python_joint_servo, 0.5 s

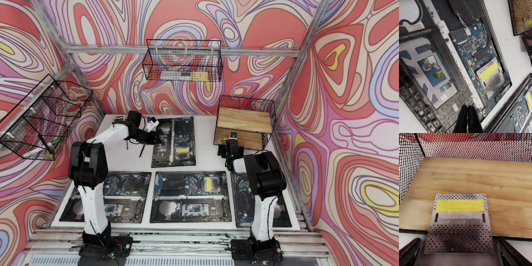R joints 12 117 54 27 13 10, 492 -241 19, 82 -7 -57, -9 -100 0, 93. L joints -6 123 96 -42 37 4, 475 155 85, 23 -63 -74, -35 -77 54, 0. Camera -85 -71 846, 64 1 -77, 2 -100 1
right.servo_j([0.202, 2.047, 0.941, 0.470, 0.221, 0.180])
right.gripper.move(0.093)
left.servo_j([-0.109, 2.140, 1.677, -0.725, 0.646, 0.063])
left.gripper.move(0.000)

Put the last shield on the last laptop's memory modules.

right.servo_j([0.201, 2.047, 0.945, 0.475, 0.220, 0.180])
right.gripper.move(0.091)
left.servo_j([-0.112, 2.135, 1.677, -0.725, 0.643, 0.062])
